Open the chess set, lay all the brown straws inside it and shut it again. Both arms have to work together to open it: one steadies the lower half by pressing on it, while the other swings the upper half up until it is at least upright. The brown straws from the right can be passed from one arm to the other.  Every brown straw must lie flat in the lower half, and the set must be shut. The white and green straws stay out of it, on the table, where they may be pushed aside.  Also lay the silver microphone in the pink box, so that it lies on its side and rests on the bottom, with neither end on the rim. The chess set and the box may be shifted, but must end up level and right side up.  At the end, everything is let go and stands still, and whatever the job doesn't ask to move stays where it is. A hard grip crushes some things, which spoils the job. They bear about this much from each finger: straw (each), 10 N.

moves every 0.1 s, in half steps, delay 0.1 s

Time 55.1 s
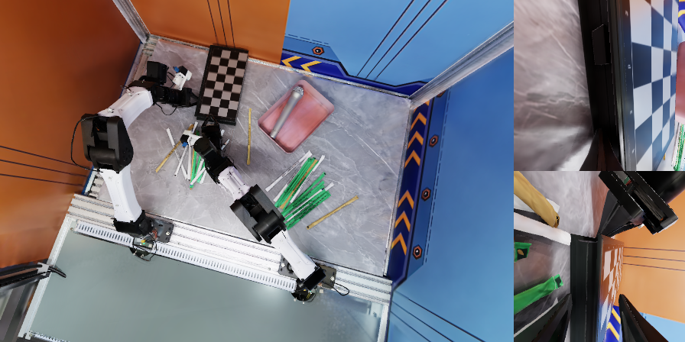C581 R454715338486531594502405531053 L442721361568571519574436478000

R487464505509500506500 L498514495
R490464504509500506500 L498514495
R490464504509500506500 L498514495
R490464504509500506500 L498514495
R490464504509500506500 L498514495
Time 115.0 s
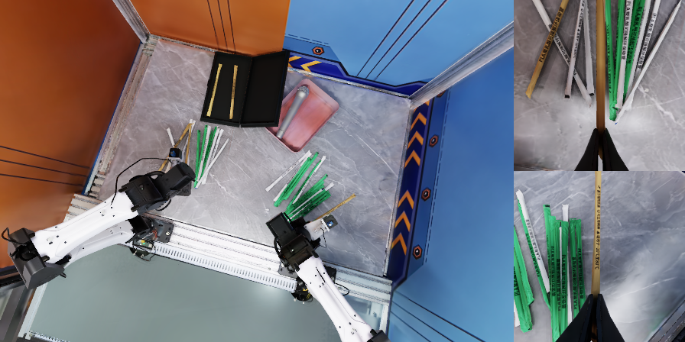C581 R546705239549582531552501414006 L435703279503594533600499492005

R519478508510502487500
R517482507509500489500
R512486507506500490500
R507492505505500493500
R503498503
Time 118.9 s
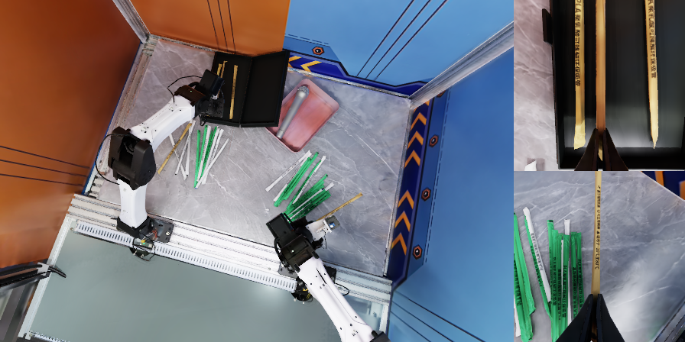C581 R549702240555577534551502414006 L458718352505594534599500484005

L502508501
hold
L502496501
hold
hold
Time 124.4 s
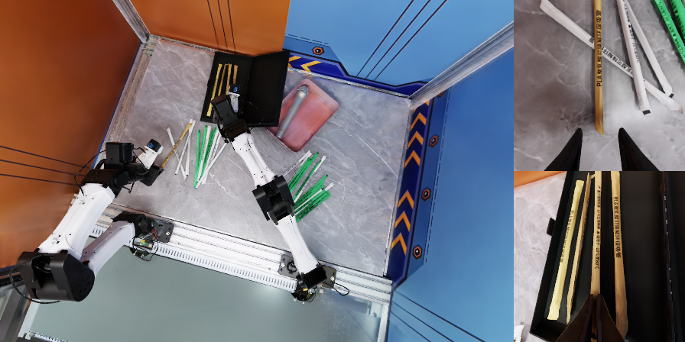C581 R468718352479572566593535492008 L406713291518594530586501449034

R503500499499500497506 L517534544504498500488
R504500495 L515542536502498501500
R503476493 L510534528
R500454489500502500500 L505530519
R495400491507504509500 L504526512
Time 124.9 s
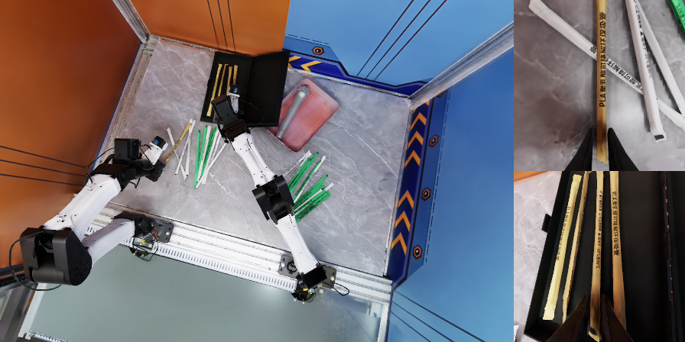C581 R468720351479573565594534492015 L408720295518594530586499450017

R489350491517506518500 L502526505501498503500
R510328459520512530500 L503520503
R533318429522518541500 L503512503
R555318408527522556540 L503508503
R559314414537526569540 L502508501
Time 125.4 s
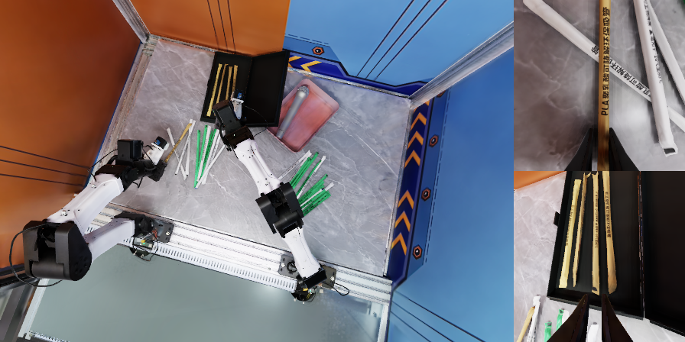C581 R472709339478573565591539488024 L408722296518593531587500450017

R583346428538528576522 L501508498
R614376443538532580500 L501508498
R639416466535536579500 L501508498497500501490
R647440478533534574500 L500508496497500501490
R620452493533528563500 L497510490493500501500
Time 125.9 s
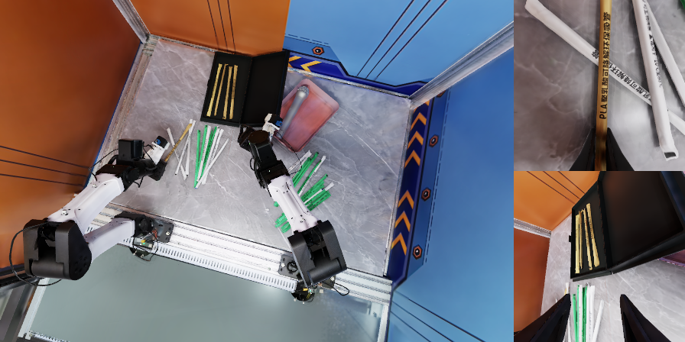C581 R495697321470556578567570476055 L409723297518593532587501450009

R594454497530522553500 L499510482490500503500
R554458511529512540500 L499500482490500503500
R529466518525506528500 L499492480488502502500
R512478524520502519500 L496480472487502501500
R506504522513500512500 L496470468487502501500
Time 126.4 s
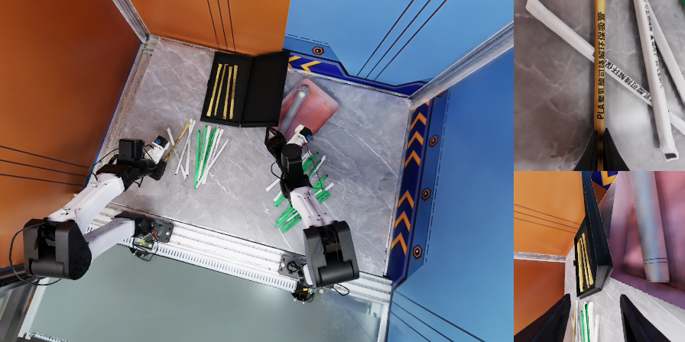C581 R513699321471542586546585474055 L408723297517594531587501450007

R505506513507500509500 L493442469491500501500
R507490509508502507500 L488416476
R503472508510502506500 L494398489505498498500
R504470506510502506500 L501396492509500499500
R504474506509502506500 L510422487
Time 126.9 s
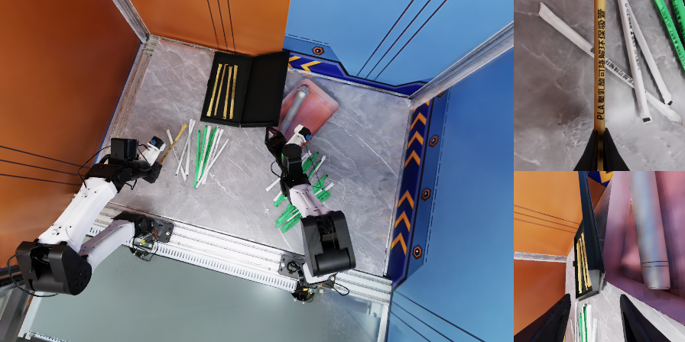C581 R513703322470540586544586475055 L408712293516594528587500451006

R505476504507502505500 L515442484503502499500
R505480504507502505500 L513464488
R504482502 L505474493
R502486501 L501474503
R501490498 L501474507507500499500
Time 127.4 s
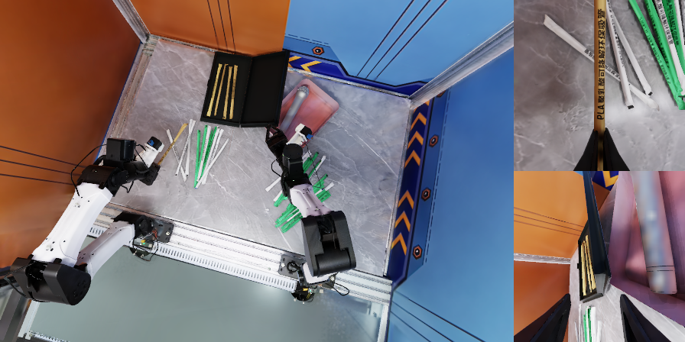C581 R513701323470537588542588477055 L410706290516595527587499450006

R501494498 L501472509507500499500
R501494498 L503472510507500499500
R501492498 L503476510507500499500
R500492500 L502486505
R500496500
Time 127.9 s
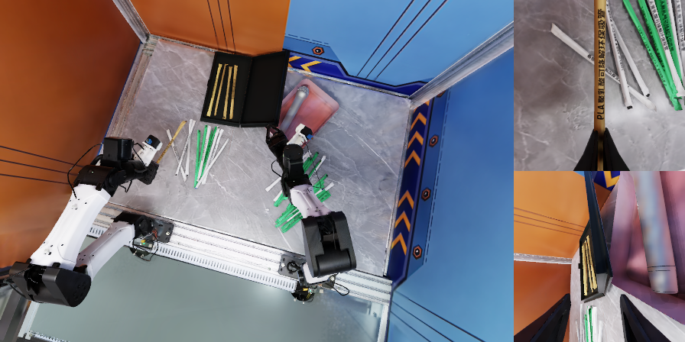C581 R513700323469537588541588478055 L410703291517594530587501450006

hold
hold
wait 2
R504508506499500497500 L512496524505486498500
R505512513 L525494545508474497500
R507516520498500495500 L560492574508466497500
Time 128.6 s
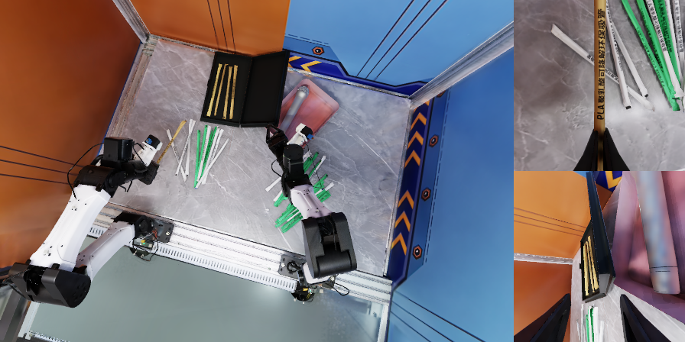C581 R514699323470536588541588478055 L411703291516594530588500452006

R507518525498500495500 L586492597509462495500
R504520523498500495500 L607492613509462495500
R501526513496498494500 L612494621510460496500
R499526508493498495500 L614496622510462497500
R497522507495498496500 L613498620509466499500
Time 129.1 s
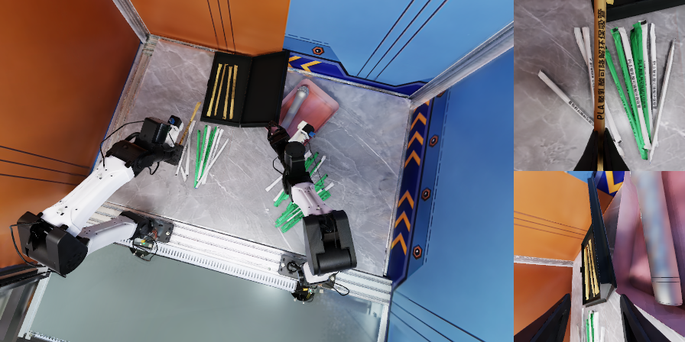C581 R515699325470535589541589479055 L432702308513594532593499464006

R499522508495498496500 L612500617506470500500
R499522508495498496500 L610504612504472502500
R500522504495500496500 L607512608501476503500
R499516502 L601522602498480506500
R500508500 L595532601497484507500
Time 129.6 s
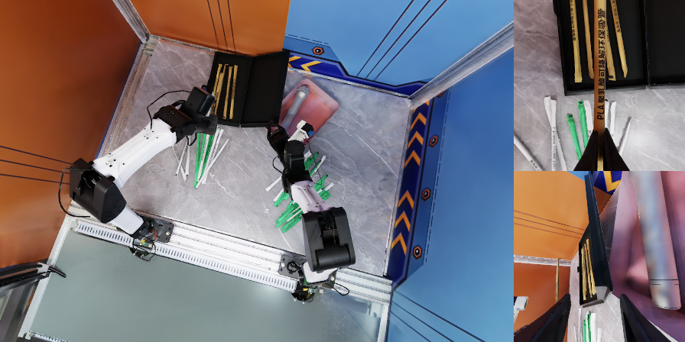C581 R515701326470537588543588478055 L459699333512592539597497477006

L588540601497486507500
L572548588500490506500
L556556575500492506500
L524572542497494507500
L505584524496494509500
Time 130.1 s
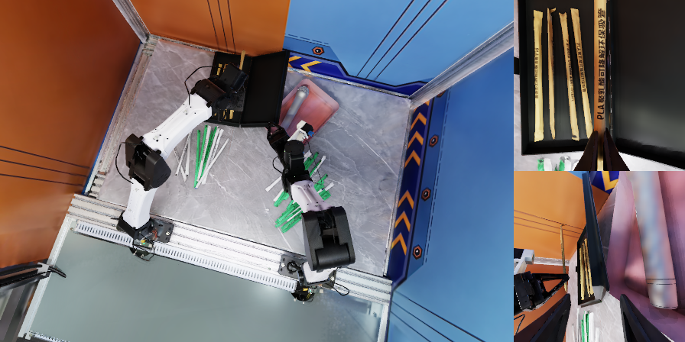C581 R515701326470538588543587477055 L480702354513589543598495481006

L488594504493496512500
L488596504495496511500
L486592503496498509500
L487586501496498509500
L488566504497498507500
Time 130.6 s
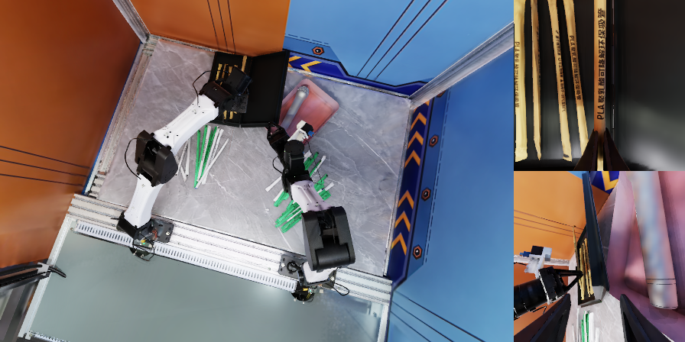C581 R515701326470538588543587477055 L480712355510591541598497483006

L491550505498498506500
L490542504500498506500
L488542504498498506500
L488542502497498507500
L487544501497498507500
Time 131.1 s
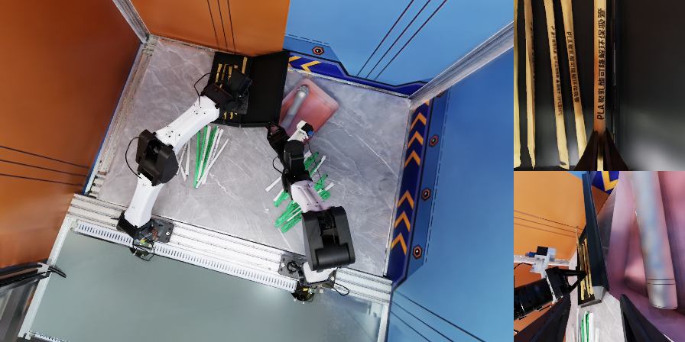C581 R515701326471538588543587477055 L481714355510591541598497483006

L487540499497498507500
L487530499498498506500
L493512501
L498498506
L500492504
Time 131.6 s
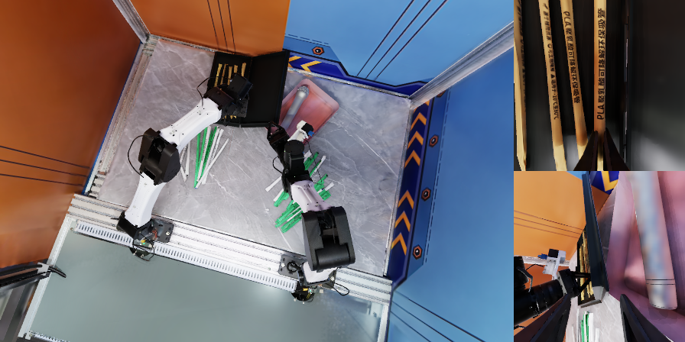C581 R515702326471538588543587477055 L479720355507592539599500483006

L502494501
L502494501
L502496501
L500494500
L502494501
L502496501
L502494501
L500496500
R496504505499498502500 L502496501500500500509
R494508510500498504500 L502496501500500500509
R495510517 L499496497499500502506
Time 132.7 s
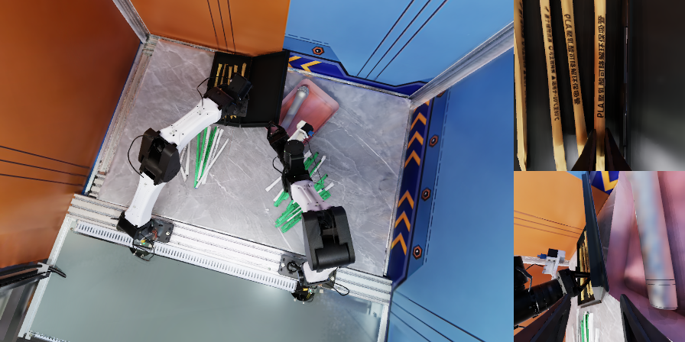C581 R515702326471538588543587477055 L479720355507592540599500483012

R495508522 L493502495
R498498527 L491486485497500503500
R500490532 L490466481
R502488531 L490430481500502500500
R504494528 L491392485506502496500
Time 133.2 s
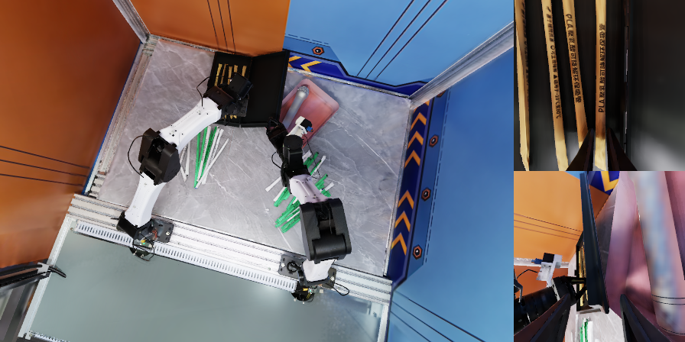C581 R515703332471537588543588478055 L479720354506592538599501483015

R503502514 L456376486512500492500
R501510503 L424372486515500491500
R502518494494498500500 L377402474513498495500
R505522493491498496500 L347436479513496495500
R497516492492500488500 L335466476510494496500
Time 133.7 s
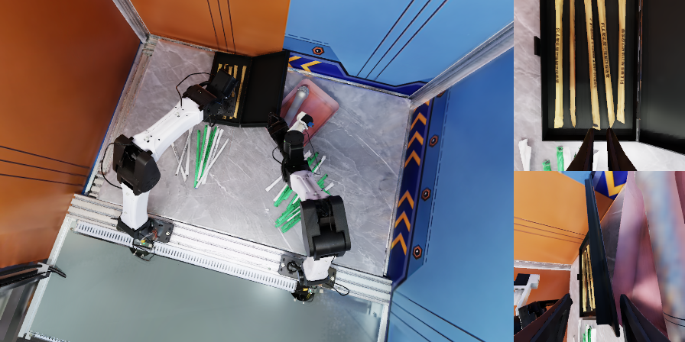C581 R515702335471536589542588478055 L465705348505591541599501485015

R490508492490500481500 L341474476510498496500
R483492493494500472470 L354470477514500493540
R481478494498500467470 L358464477516502492540
R472462495505500461484 L356464476516502492526
R468442500510500459500 L355466475516504493505
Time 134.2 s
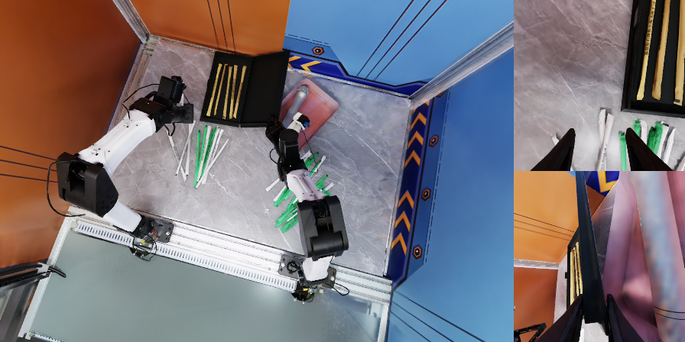C581 R513706334476544586552581473027 L429703341501591542600502494055

R466426503516500466500 L357470474515504495500
R467418506518498471500 L359474470514504497500
R480430507516498481500 L379478474512504496500
R491436507515498489500 L399480478512504496500
R495442507513498495500 L434482486510506496500
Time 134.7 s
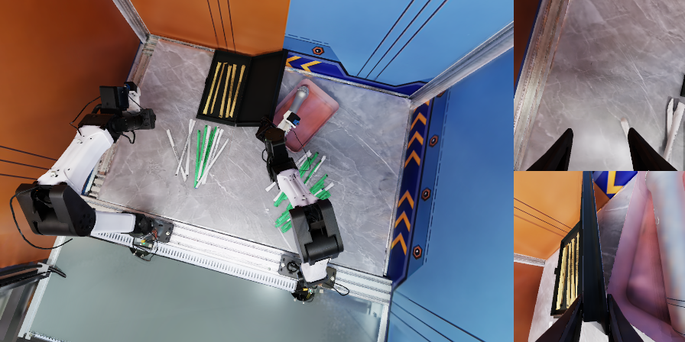C581 R508704333484547587566570474027 L396700335497589546600502503059

R496444505512498496500 L460486488510506496500
R496442505512498496500 L487486495508508497500
R496444505512498496500 L502488496508508497500
R496446505513498499500 L507488499508508497500
R493456506512498503500 L507488499508506497500
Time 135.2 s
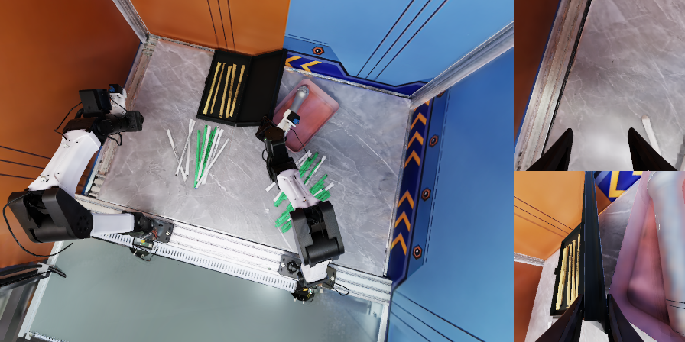C581 R509701333485546588568569476027 L388699333497588547600502503059

R491474505507498503500 L507488499508506497500
R494490504 L507488499508506497500
R497496503 L504488500506504496500
R497498503 L502492501505502498500
R497498503
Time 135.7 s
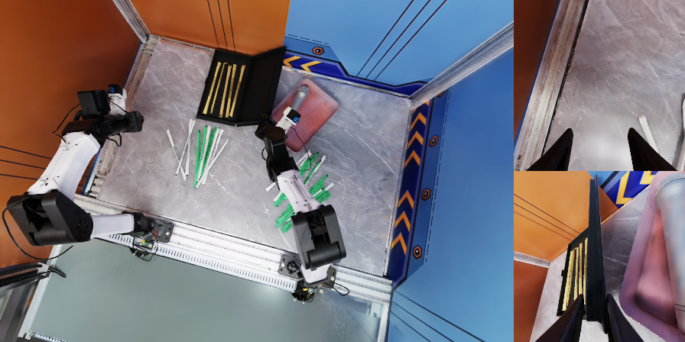C581 R508697334485543589568570478027 L389698333499587550600500501059

R497498503
hold
hold
hold
hold
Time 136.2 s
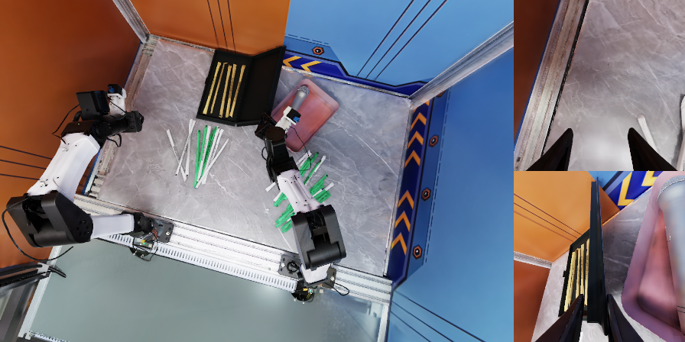C581 R508696334485542590568570479027 L389698333500586550600500501059

hold
R500504500
R500506500
R501506498
R496494498502508486500
R494484500503514471500
R473468502509516452500
R462462502510516439500
R457470504508516428500
R459486505505516420500
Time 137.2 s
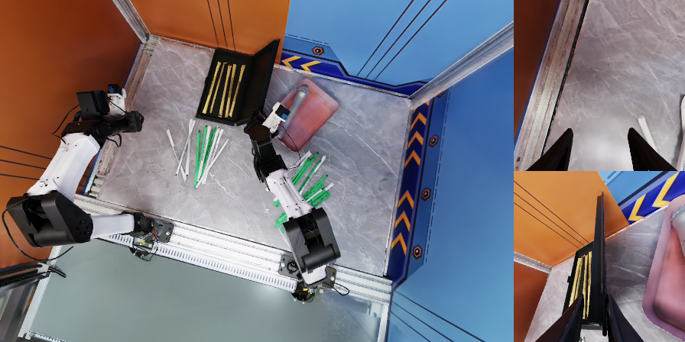C581 R499686336494534594578561483027 L389698333500586550600500501059

R458514509499518413500
R458538509495520407500
R455558510494518405500
R452570506492516402500
R454580507491510401500
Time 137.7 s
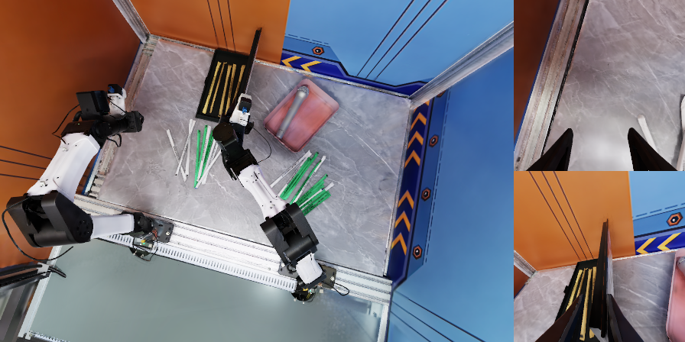C581 R483678340512519597595526484027 L389698333500586550600500501059

R454582507489506400500
R454574507491500401500
R455566510491496401500
R453566509491490401500
R452568511490488403500
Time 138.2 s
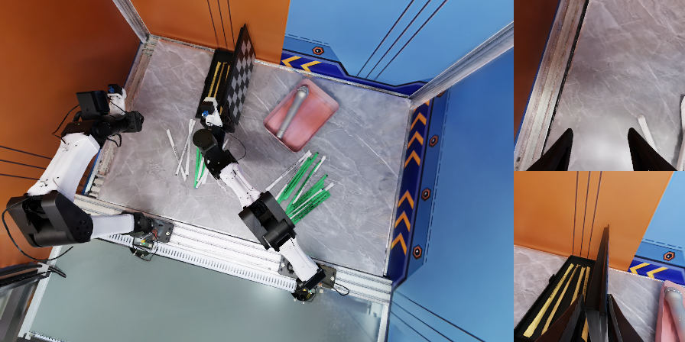C581 R469684342516508598596476486027 L389698333500586550600500501059

R452578511489484405500
R452586513487480406500
R457594510485478410500
R463600511484478412500
R470600509483480420500
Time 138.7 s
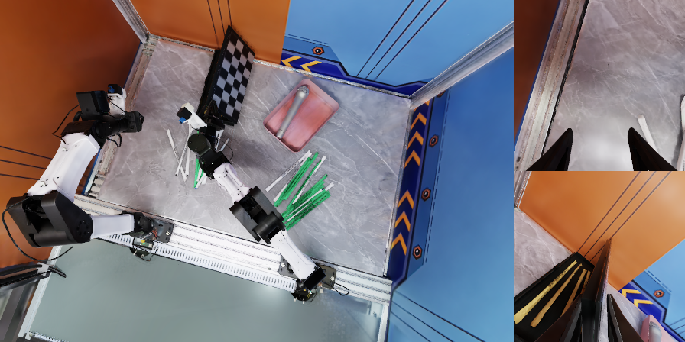C581 R458690344505502600575434497027 L389698333500586550600500501059

R475600509482480423500
R482602508479484429500
R488604508477484430500
R496594509476488432523
R503584510474490436523
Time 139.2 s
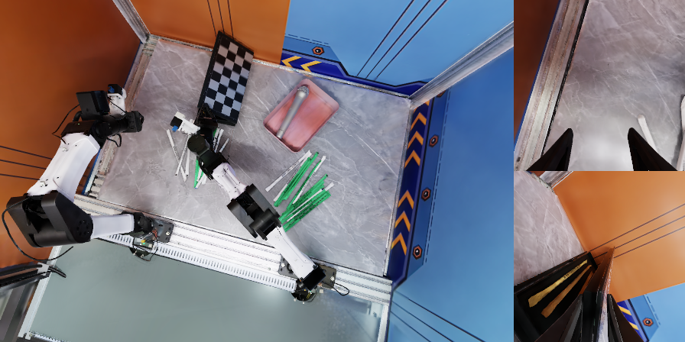C581 R451699345493506600546412509032 L389698333500586550600500501059

R506576511477494445513
R511568511479496455500
R515560510483500467500
R520554508486502475500
R523550507488504482500
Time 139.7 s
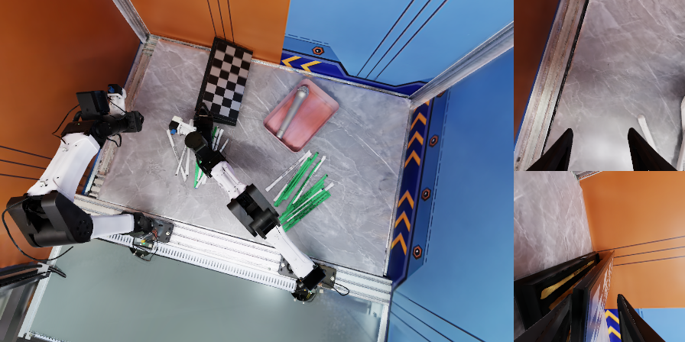C581 R448703346489515598524404517049 L389698333500586550600500501059

R523548507491506485500
R526546506490506487500
R526546506490506487500
R526542506492506488500
R522532505493506491500
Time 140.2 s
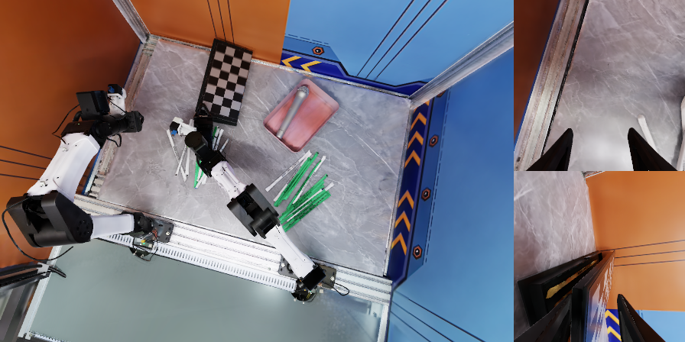C581 R448706346489518598520404519049 L389698333500586550600500501059

R517520505496504494500
R512504503
R506494502
R503492499
R503492499
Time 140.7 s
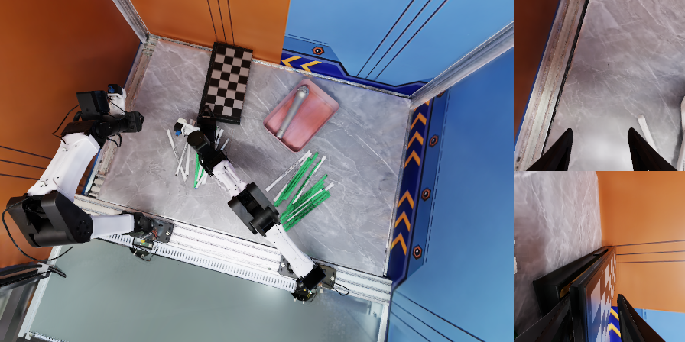C581 R451710346491521597516404522049 L389698333500586550600500501059

R502492501
R500494500
R500494500
R500494500
R500494500
R500494500
R500494500
R500494500
R498490488503502503500
R497488475
R495484464
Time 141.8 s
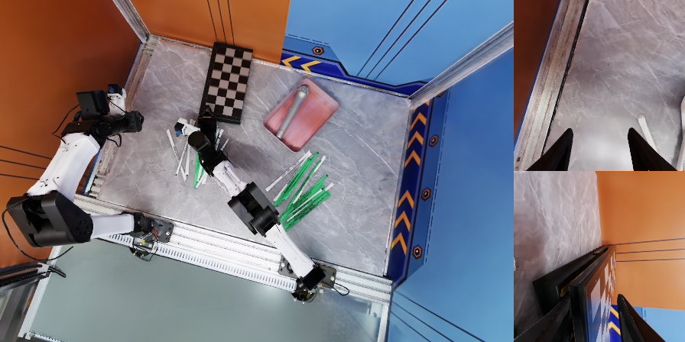C581 R451711346493520598517404521049 L389698333500586550600500501059

R488476454
R484476450
R476476447500496504500
R471472445498494504500
R471474445495494502500
